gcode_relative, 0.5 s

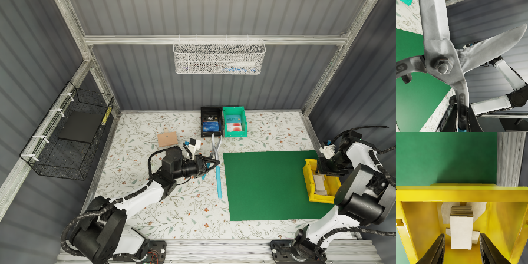R 291 -479 79, 9 0 -100, -13 -99 -1, 41. L 273 6 210, 28 -95 -17, -18 -22 96, 13. Camera -108 61 900, 61 2 -79, 0 -100 -2

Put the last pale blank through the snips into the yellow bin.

T1 G91 G1 X0.5 Y-0.3 Z37.2 A0.0 B0.0 C0.0 S39.5
T2 G91 G1 X44.4 Y26.9 Z-4.8 A21.6 B-11.4 C6.2 S0.0
